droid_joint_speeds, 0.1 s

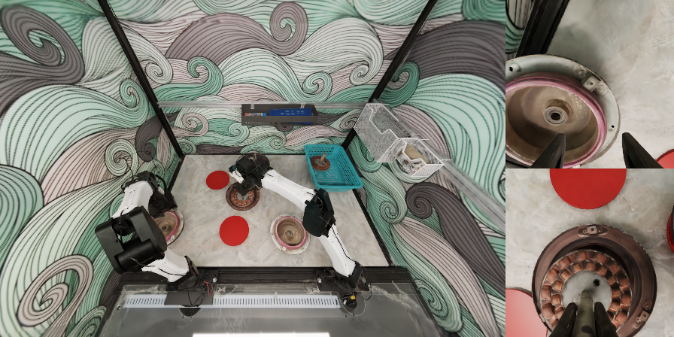R joints 47 135 125 -53 -2 0, 381 117 118, 28 36 -89, 75 -66 -3, 15. L joints 31 94 70 -62 1 -2, 261 458 107, 6 2 -100, 54 -84 2, 55. Camera -55 60 795, 65 0 -76, 0 -100 0

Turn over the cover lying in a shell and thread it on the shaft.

[0.00, 0.05, 0.10, -0.11, -0.01, -0.01, 0.99, 0.25, -0.01, -0.06, 0.04, 0.00, 0.03, 0.38]
